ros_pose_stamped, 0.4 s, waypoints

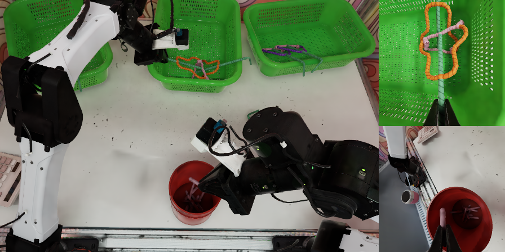R 109 -32 206, 5 71 -70, 80 -45 -39, 5. L 496 62 104, 19 -48 -86, -97 3 -23, 7. Camera -16 15 690, 45 -3 -89, -1 -100 3
right_pose: {position: {x: 0.1092, y: -0.0323, z: 0.2056}, orientation: {x: -0.828, y: -0.407, z: -0.194, w: 0.333}}
right_gripper: {position: 0.0048}
left_pose: {position: {x: 0.4959, y: 0.0623, z: 0.1035}, orientation: {x: 0.651, y: -0.711, z: 0.250, w: 0.095}}
left_gripper: {position: 0.0067}

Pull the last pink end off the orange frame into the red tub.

right_pose: {position: {x: 0.1100, y: -0.0316, z: 0.2056}, orientation: {x: -0.828, y: -0.406, z: -0.195, w: 0.333}}
right_gripper: {position: 0.0008}
left_pose: {position: {x: 0.5004, y: 0.0665, z: 0.1039}, orientation: {x: 0.655, y: -0.706, z: 0.261, w: 0.070}}
left_gripper: {position: 0.0046}
